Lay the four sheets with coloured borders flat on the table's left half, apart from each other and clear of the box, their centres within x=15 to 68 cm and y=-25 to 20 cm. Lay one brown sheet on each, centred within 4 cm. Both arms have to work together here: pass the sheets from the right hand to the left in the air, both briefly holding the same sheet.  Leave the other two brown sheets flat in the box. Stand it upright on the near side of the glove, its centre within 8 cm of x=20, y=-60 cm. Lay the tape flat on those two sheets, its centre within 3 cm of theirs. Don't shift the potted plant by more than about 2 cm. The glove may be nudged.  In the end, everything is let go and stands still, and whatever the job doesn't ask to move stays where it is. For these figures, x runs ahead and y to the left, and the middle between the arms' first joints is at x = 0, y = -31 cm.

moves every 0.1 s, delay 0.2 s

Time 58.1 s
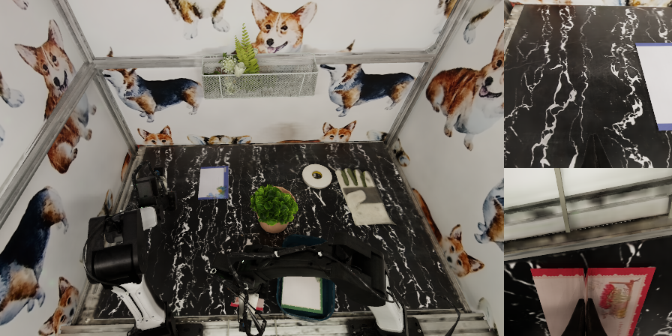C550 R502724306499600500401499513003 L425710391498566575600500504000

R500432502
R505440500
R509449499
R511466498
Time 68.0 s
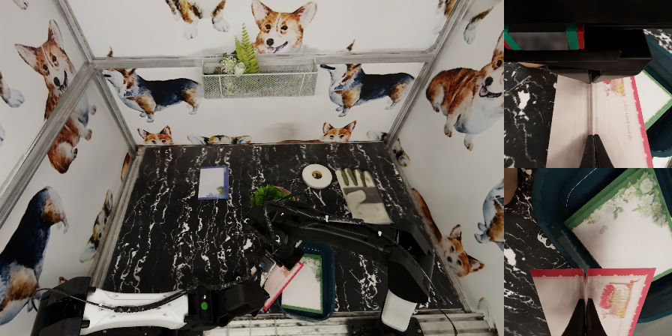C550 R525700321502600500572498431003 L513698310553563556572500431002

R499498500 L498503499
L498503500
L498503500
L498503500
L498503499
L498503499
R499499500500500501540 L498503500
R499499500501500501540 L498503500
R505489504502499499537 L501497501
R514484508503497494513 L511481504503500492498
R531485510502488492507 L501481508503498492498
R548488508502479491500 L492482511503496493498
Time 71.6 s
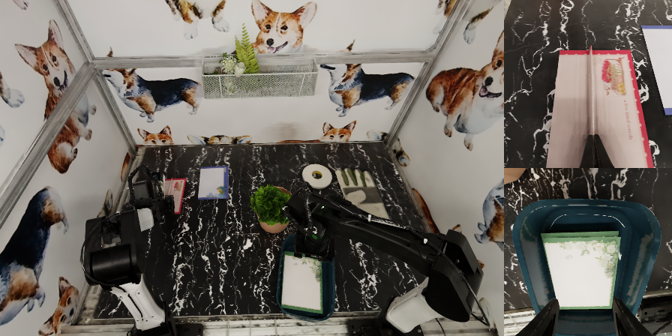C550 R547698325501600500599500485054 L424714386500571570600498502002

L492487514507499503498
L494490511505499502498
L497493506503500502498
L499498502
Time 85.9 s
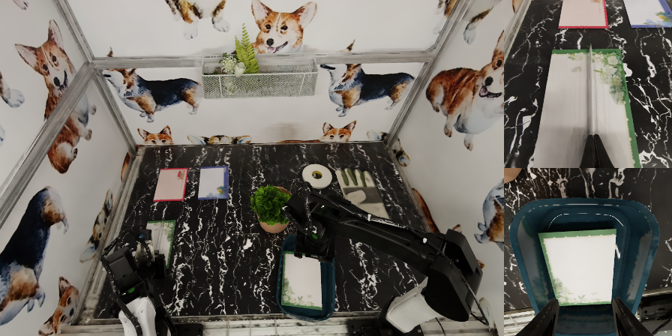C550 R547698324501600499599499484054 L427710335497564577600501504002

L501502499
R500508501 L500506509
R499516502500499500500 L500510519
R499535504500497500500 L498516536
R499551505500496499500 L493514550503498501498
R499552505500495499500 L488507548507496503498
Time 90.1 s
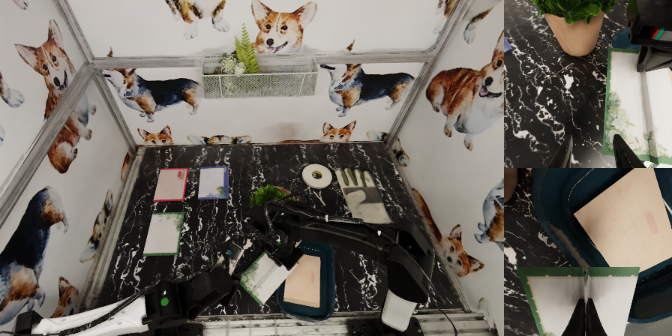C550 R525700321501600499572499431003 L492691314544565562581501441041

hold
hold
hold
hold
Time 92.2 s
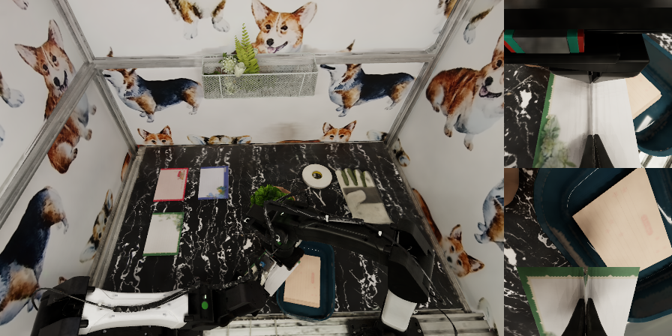C550 R526699321503600500573498431003 L513697310552564556573501431002

R497499499 L496511498498501503500
R497500499 L496511497498501504498
R496500499 L495511497498501504498
R496500499499501502540 L495510498498500504498
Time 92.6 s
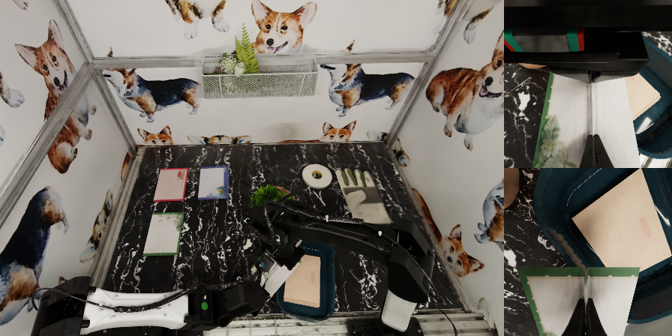C550 R526699322504600501572498431003 L513698310554563557572500431002

R496500499499501502540 L495508498498501504498
R501489502500500501537 L497504499
R509479506502500499513 L503490502501499496498
R525475508502491497507 L495488508502495496498
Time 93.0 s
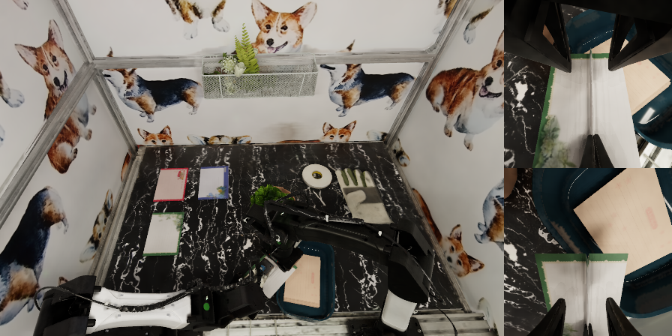C550 R524699321499600498572499430044 L511703309550568554571503430002

R543478507501483496500 L485488513502492496498
R562497506501466494500 L462490526502483496498
R572516503501451492500 L441494535502476498498
R561526499500450491500 L426504544502467500498
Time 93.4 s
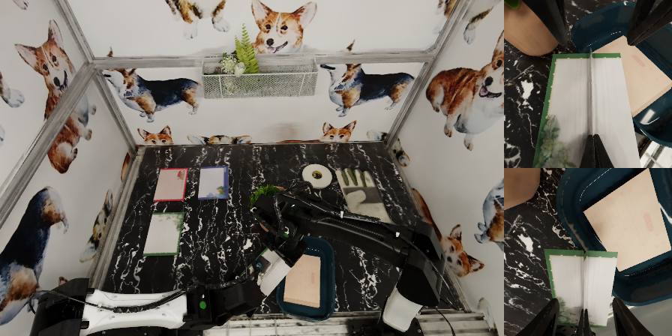C550 R527691323493600501576505436054 L508701311549567555574501433002

R541525502501455493500 L421511547502461501498
R521517504502468496500 L427522546501458502498
R513511503501479496500 L436527544501457502498
R509506503501488496500 L456521536503465500498
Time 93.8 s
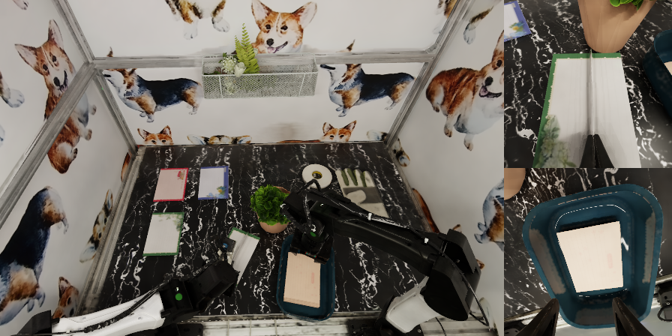C550 R544695324497600499595502468054 L485702325528566570593500463002

R509506502501492496500 L472511531505473498498
R509506501501495495500 L489496522508484495498
R510506501501496495500 L498488517510490494498
R510505501500498495500 L502487512509495495498
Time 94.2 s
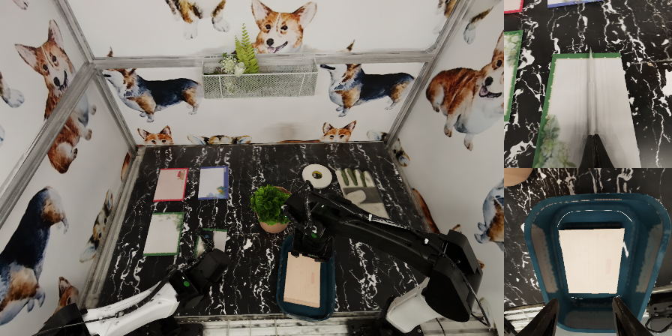C550 R544696324497600499598503480054 L469714333498571570600506496002

R509504501500499496500 L501490509507496497498
R507503501501500497500 L500492507506497498498
R505503499 L499492507505497499498
R503501499 L499494505504497499498
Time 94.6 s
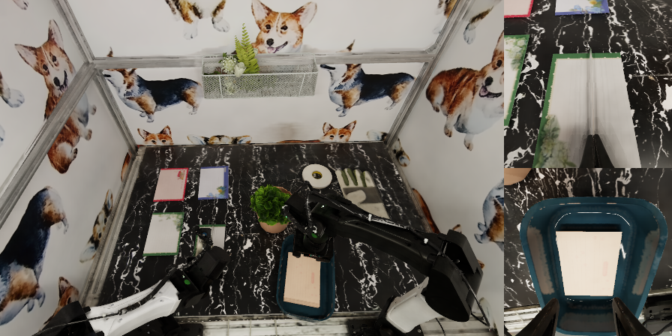C550 R546697325498600500599502483054 L469712335498569573600502501002

L499495504503498500498
L500497502
hold
hold
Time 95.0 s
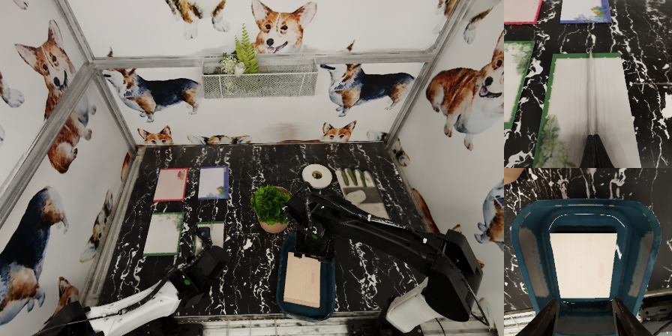C550 R547698325501600500599499483054 L469711336497566575600501503002

hold
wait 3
R500506505 L500504510
R502514509 L500508520
R503533512500500500500 L501514537
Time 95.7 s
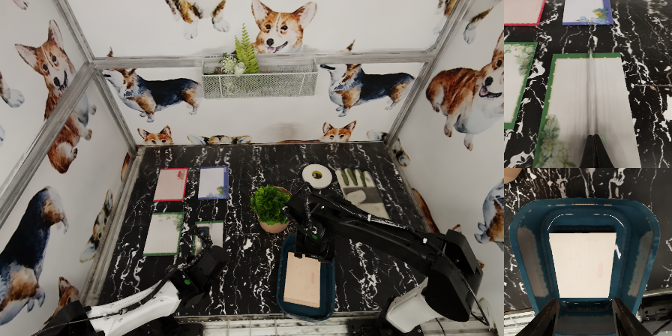C550 R547698324501600500599499483054 L468711337496565576600502504002

R504552512 L505518548501504498498
R501556509 L511512544503506496498
R496551508 L517503536506508494498
R492536509502498502500 L518501522506508495498
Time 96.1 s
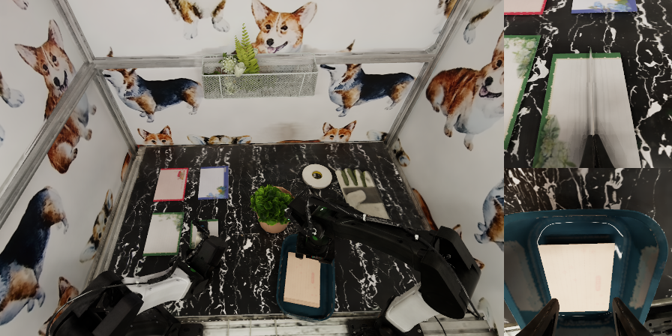C550 R550707326502600498598497481054 L464719345488569571599507510002

R492528509503498502500 L513505514504506496498
R496523506502498502500 L510504509503505497498
R500522502 L507502504501504497498
R501518500 L505502501500504498531
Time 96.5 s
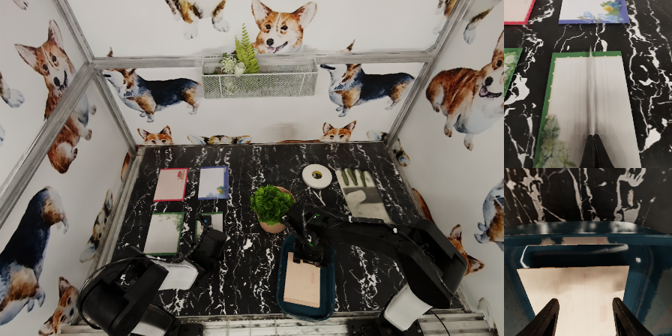C550 R549717327502600499598498481054 L467722352493566575600503507002

R500513501 L504502500499503499531
R500510501500499499491 L503494499499503499529
R501509500499499499491 L502487499499503499510
R501509500499499499491 L503467497499503499505
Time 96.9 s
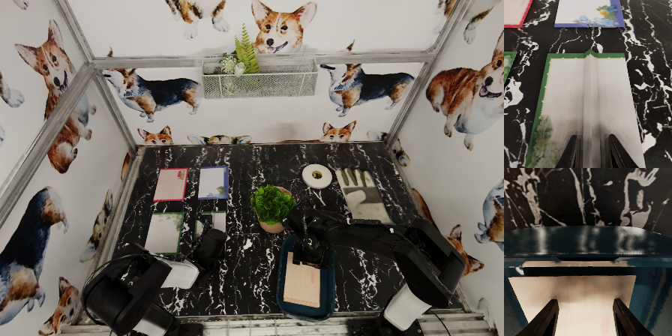C550 R548720328500600500598500482052 L468721353494565576600502506034

R501509499 L504451497500504500500
R501509499499499499488 L513447483499511501500
R502507499499499499490 L519456465496517503500
R503507498498499498464 L525477445492525505500
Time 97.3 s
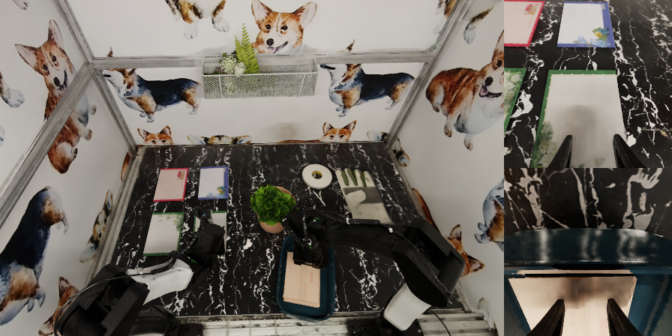C550 R548720328500600501598500482040 L469709354498562579600498505041

R503507497498499498468 L529490436491529507500
R503507497498500498488 L530495433492531507500
R505506495498500498500 L531497433493531507500
R505495496498500498500 L527497437494529507500
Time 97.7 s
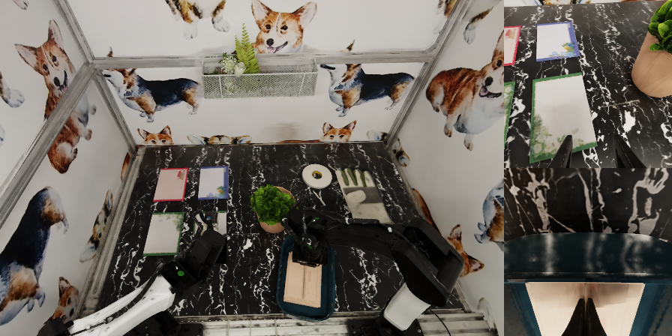C550 R547720329499600502598501483002 L479695340517560578598497480041

R504484496498500498500 L525494442495527506500
R503460496498500498499 L517492457497519504500
R502436497 L510493470498513503500
R487431496500510500499 L502496485499505502500
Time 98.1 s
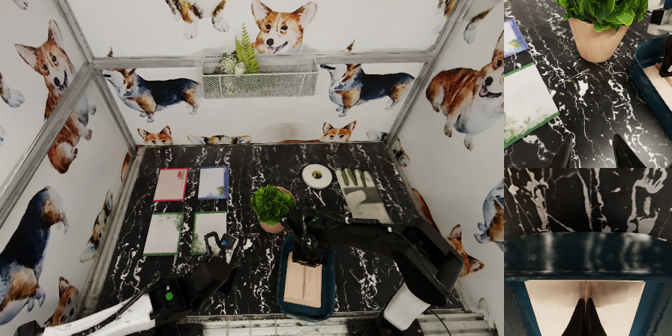C550 R548720328500600500599500483002 L491693320541563566585499448041

R476437490500519500499 L498496494
R461462477498535499499 L498494498
R449481470496548498499 L499493500
R455493474496548498499 L500492500
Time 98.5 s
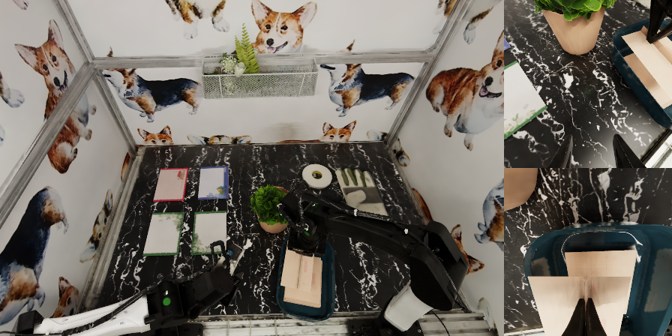C550 R541702330498600502597502474002 L492693315544566561581501441041

R464494482498544499499 L500492500
R483491490499532500499 L500493500
R493488495500521500499 L500497499
R500489497500512500499
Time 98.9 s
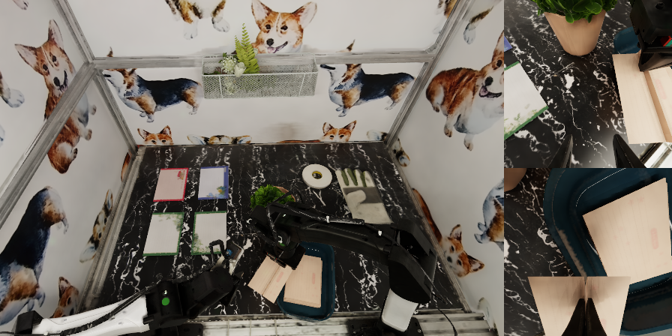C550 R526702322501600500581499442002 L492692315544565562581501441041

R500490497500507500499
R499490497500504500499
R499490497
R499492497
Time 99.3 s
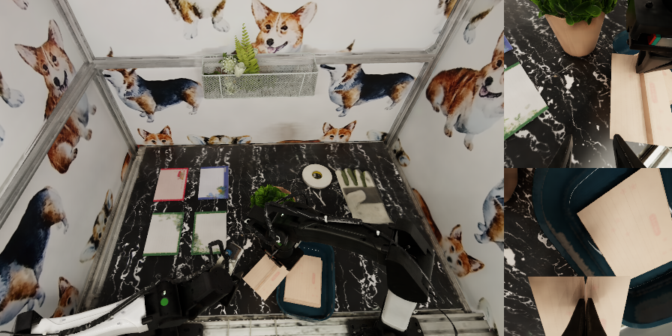C550 R525701322501600500573499432002 L492691314544565562581500441041

R501495498
R501497498
R500497500
R499497500
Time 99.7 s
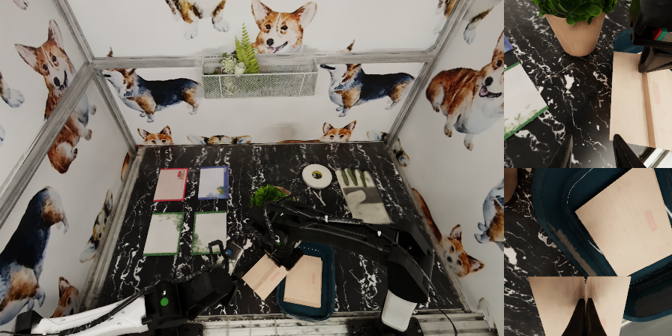C550 R525700321502600499572498430002 L492691314544565562581500442041

R499498501
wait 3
L508500496500502500500
L516500492500504500500
L532500484500508500500
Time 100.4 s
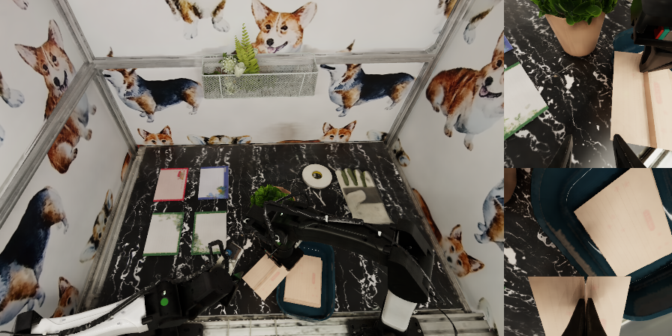C550 R525699321502600499571498430002 L492691314544565562581500441041

L545499480501509499500
L544500484501508498500
L537502491501505496500
L525507502501501495500
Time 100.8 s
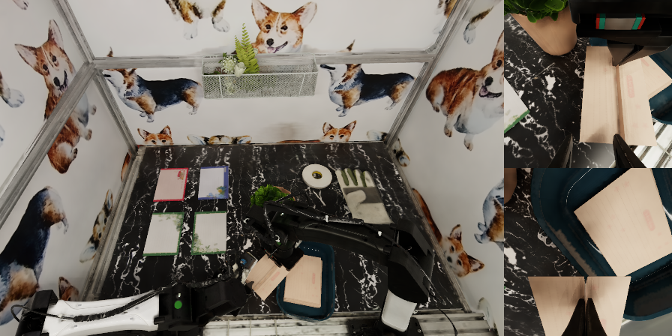C550 R525699321502600499571498430002 L502693308548568556574504432041

L519509507501500494500
L515514510501499496500
L510520510
L506516507500501499489
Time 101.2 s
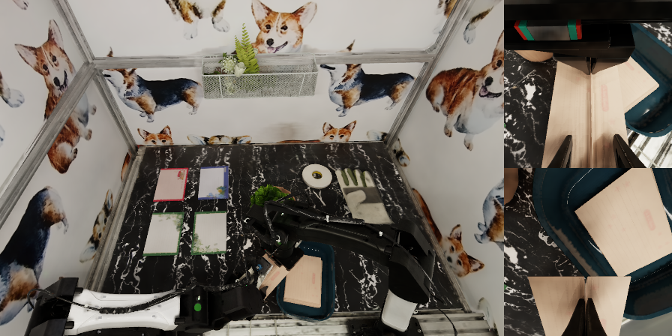C550 R525699321501600500571499430002 L510696307551566555572502431041

L502514502500502500489
R499500498 L498513499499503503464
R499500498 L497513498499503504469
R499500498 L496513498498502504489
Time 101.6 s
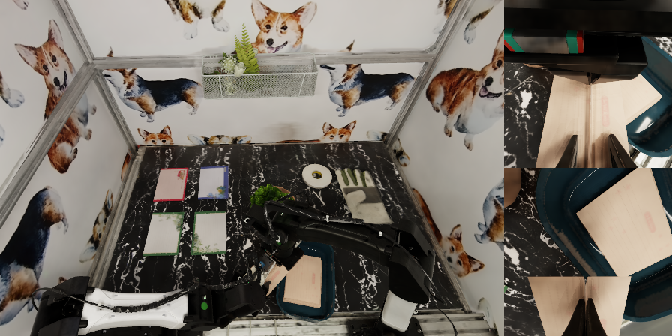C550 R525699322502600501572499430002 L513697310553563557573500432021

R498500499 L496514497498502504500
R498500499 L496513497498502504500
R498500500 L496512497498502504500
R497500500 L495512498498501504498
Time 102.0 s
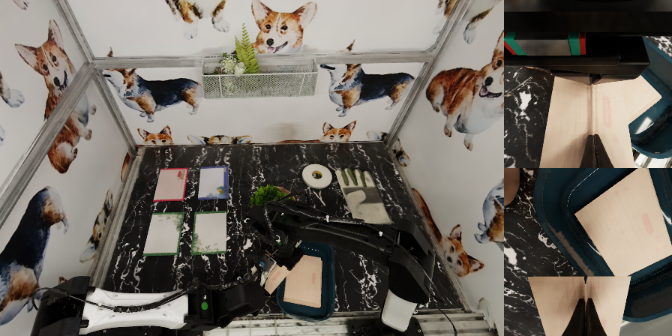C550 R526699321503600500573498431002 L513697310553563557573500432002

R497499500 L494511498498501504499
R496500500499501502540 L494510498498500504498
R496499500499501502540 L494509498498500504498
R501489503500500501537 L496504499
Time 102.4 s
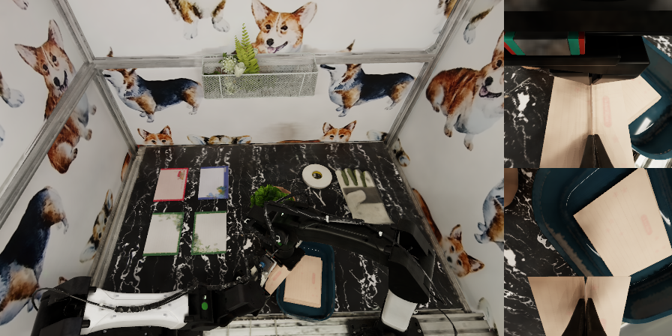C550 R526699321502600500572498431010 L513698310554563556572500431002

R508478506501499499514 L505488503502499496498
R524475507501491498507 L498487507502498495498
R541478506501482496500 L489488512502496495498
R560497503500465494500 L470489523502493496498
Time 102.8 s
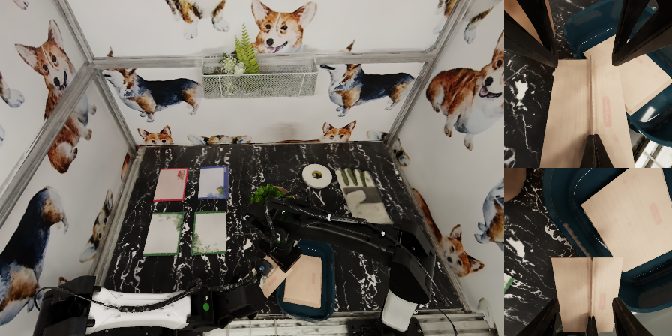C550 R523696322497600500572502430054 L510703309550568553571503430002

R570515499500450492500 L455493530502492497498
R560525497499450491500 L441495536502491499498
R541524500500454494500 L437497536502493500498
R519516502501467497500 L441500542501493502498
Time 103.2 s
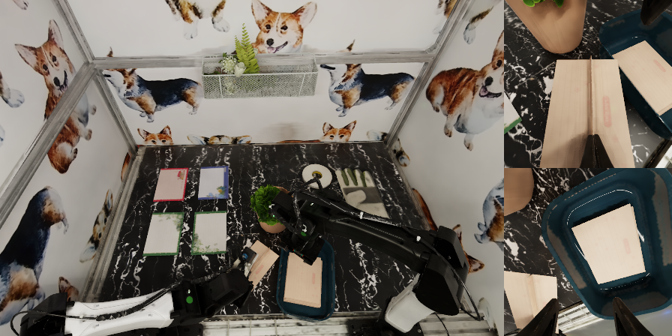C550 R539693324497600500587503450054 L498701317546566559579499439002

R510511501501478497500 L449504546501494503498
R506506501500486497500 L469507556501494503498
R507505500500491497500 L486505567503493500498
R508505499500494496500 L500497581507491498498
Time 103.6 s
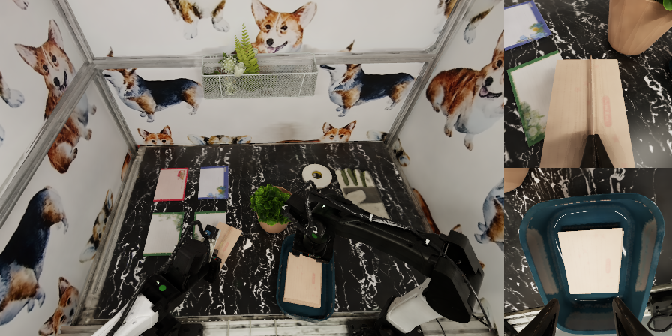C550 R545696324497600500597502476054 L474702333530568567591499459002

R507505498499495496500 L504483597514486496498
R507504498499497496500 L504472608520482496498
R507503499500498496500 L501470612521478496498
R506503499500499497500 L496475605518476497498
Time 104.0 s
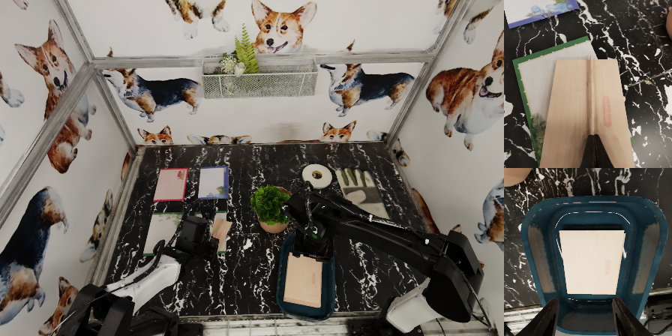C550 R545697324497600500598502482054 L469714351518578560596500471002

R505503500500500497500 L492481596516475498498
R503501500 L491483575513479498498
L491485556511483499498
L493485535509488499498
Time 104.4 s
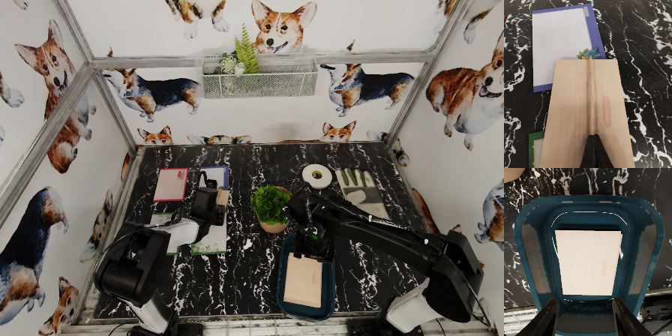C550 R546697324500600500599500484054 L469713379506573569600501490002

L495486522508492500498
L496488515507494500498
L498489513507496500498
L499489513507497500498
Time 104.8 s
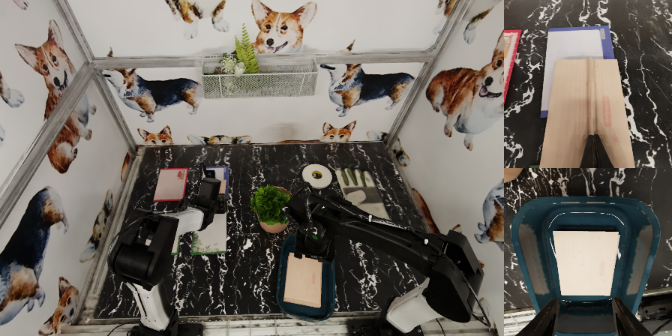C550 R547697324501600500599499484054 L468713388499570571600501500002

L499489513507497500498
L500489512506498500498
L500491509505498500498
L501493506503499499498
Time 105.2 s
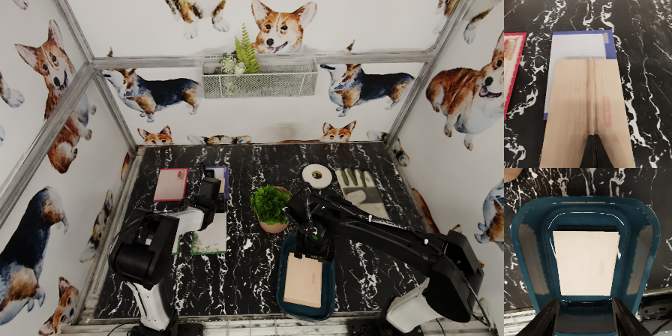C550 R547697324501600500599499484054 L467712389497569573600502502002

L501498502
hold
hold
hold
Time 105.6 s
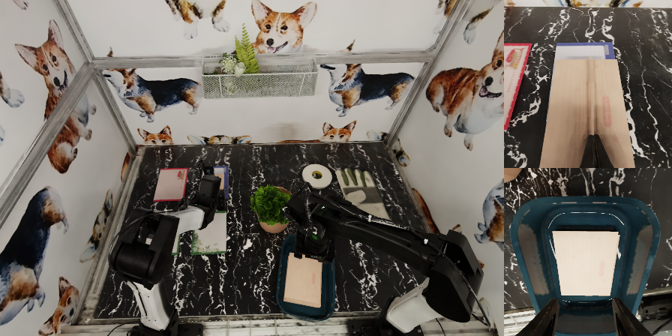C550 R547698324501600500599499483054 L467709391497566575600501504002

hold
R502507505 L500505509
R504514510500501500500 L500509519
R506534513 L499516535
R507552513500500499500 L498520546
R504555508 L498519538
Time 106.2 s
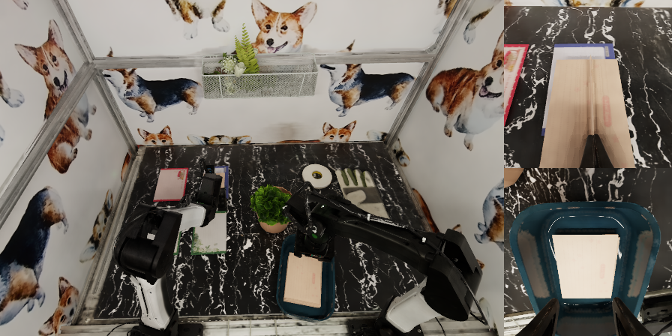C550 R547699326501600500598499481054 L467712395496566575600501504002

R498548508502498502500 L500517524
R494533509504498504500 L501514509500503501498
R494524508504498504500 L502512505501503501498
R497520505503498503500 L501508504501503500498
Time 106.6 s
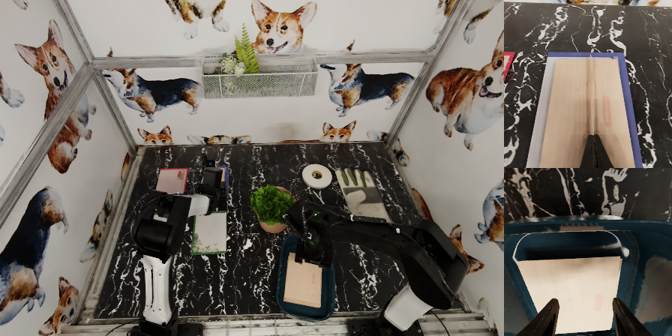C550 R550715326504600496598495479054 L466719406495567574600501506002

R500519502502498502500 L501505501
R501514500 L500504499499503500531
R501509500 L500504498499502501531
R502508500500498500491 L500496498499502501530
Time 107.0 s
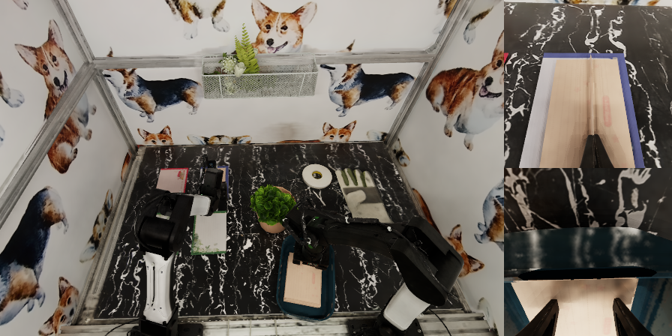C550 R549720328502600499598498479054 L467720407496565576600500505007

R504508498500498499491 L499487498499502501510
R504508497499498499491 L500467496499502501505
R505508497 L501447493499503500500
R505507497499498499488 L506436477501506500500
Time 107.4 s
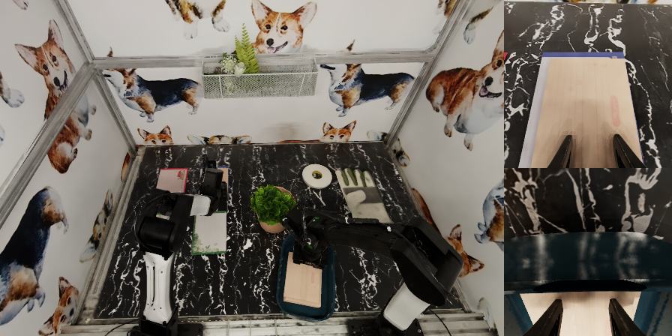C550 R548721328500600500598500480045 L467721407496566575600501505041

R505506497499499498490 L511436462502510499500
R505507496499499498463 L516459440500514500500
R505507496499499498468 L520486426496516502500
R505507495498499498489 L525500420494518502500
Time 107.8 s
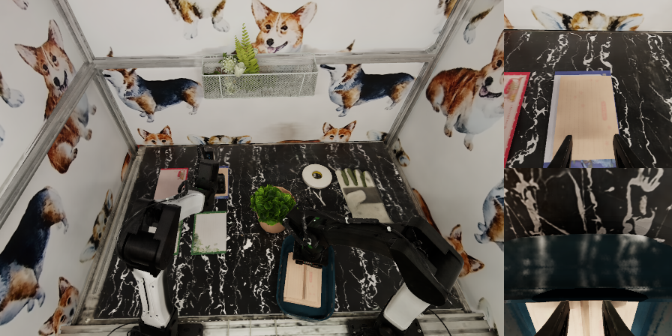C550 R548721329500600501598501481023 L467702402499563578600499501041

R506506495498499498500 L525500422496518502500
R506495495498499498500 L522493425498518501500
R505485495498499498500 L521490426499517501500
R505460496498499498499 L521492426499517501500
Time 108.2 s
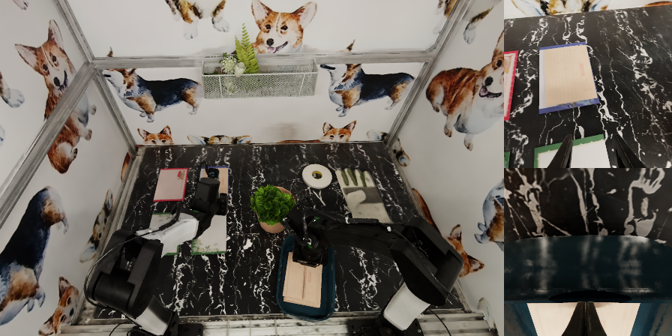C550 R548721329499600501598501481002 L474699378511566575599500485041

R503435497 L520496424498517501500
R487429496500508500499 L518501423497517502500
R477437490500517500499 L516502422496516503500
R461464477498533499499 L514504423496515503500
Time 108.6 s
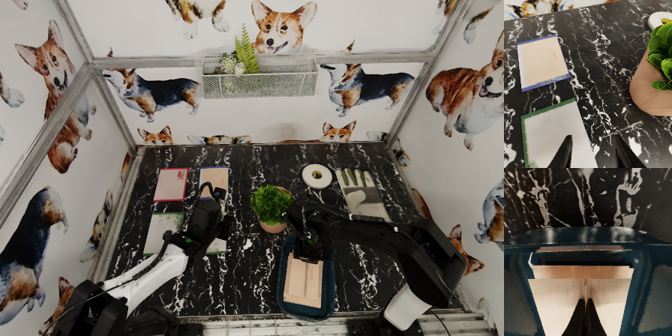C550 R547711330501600500598499480002 L482694356525563574595500468041

R447483469496546498499 L510506423495513504500
R451495474496547498499 L505510428495510505500
R461496482498543498499 L501512432495508506500
R481493491499531499499 L494514449495503507500
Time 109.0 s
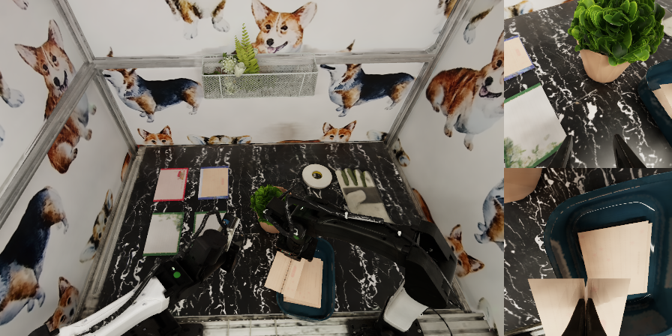C550 R532700325500600501590501457002 L492689332542561567585499447041

R493491496500520500499 L489515465496500507500
R500492497500512500499 L485513485497495506500
R501492497500506500499 L486509495499494504500
R501492497500504500499 L488505499500495503500
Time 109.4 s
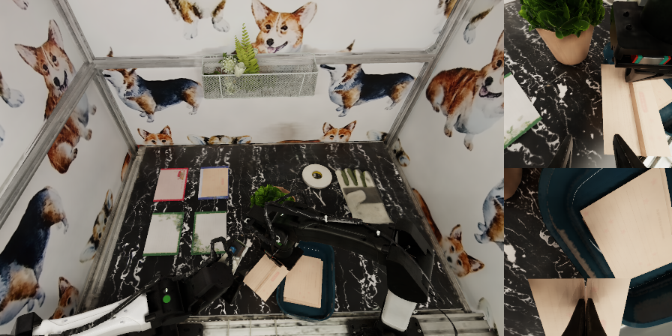C550 R525701322501600500575499434002 L495689315549563560578499438041

R501492497 L491503500500497502500
R500493498 L492503500
R499493498 L493502499
R499495499 L494502499
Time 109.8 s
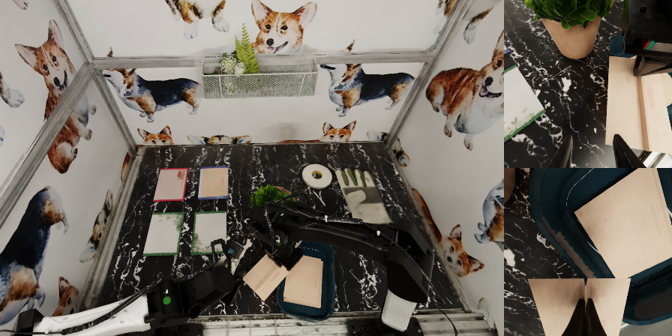C550 R525701321502600499572498430002 L494691315545565561580500440041

R499496500 L496502500
R499496500 L498503499
R499497501 L499503499
R499497500 L499502499
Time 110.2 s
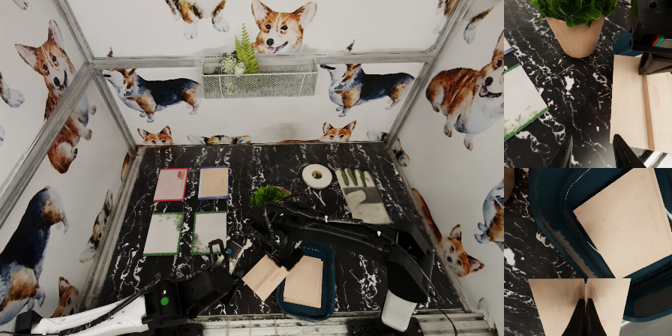C550 R525700321502600499571498430002 L492691315544565562581501442041

hold
hold
hold
hold
